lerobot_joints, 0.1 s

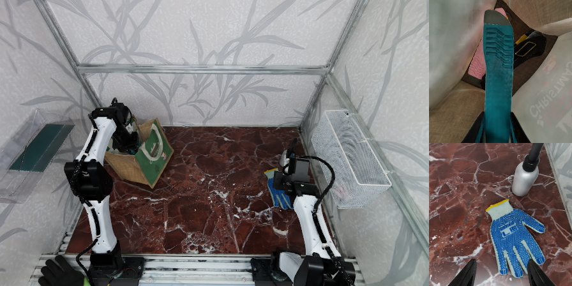R joints -8 64 47 -33 0 -1, 310 -347 165, 63 -8 -77, -13 -99 0, 58. L joints 2 126 128 -87 4 -11, 437 310 172, 8 -8 -99, 22 -97 9, 26. Camera -120 -62 929, 63 0 -78, 1 -100 0
{"right_j1.pos": -7.6, "right_j2.pos": 64.3, "right_j3.pos": 46.8, "right_j4.pos": -32.9, "right_j5.pos": -0.4, "right_j6.pos": -0.6, "right_grip.pos": 61, "left_j1.pos": 2.5, "left_j2.pos": 125.9, "left_j3.pos": 127.8, "left_j4.pos": -86.9, "left_j5.pos": 4.2, "left_j6.pos": -10.9, "left_grip.pos": 27}

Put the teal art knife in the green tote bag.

{"right_j1.pos": -7.6, "right_j2.pos": 64.3, "right_j3.pos": 46.8, "right_j4.pos": -32.9, "right_j5.pos": -0.4, "right_j6.pos": -0.6, "right_grip.pos": 61, "left_j1.pos": 2.1, "left_j2.pos": 126.4, "left_j3.pos": 124.3, "left_j4.pos": -83.2, "left_j5.pos": 4.7, "left_j6.pos": -10.6, "left_grip.pos": 16}
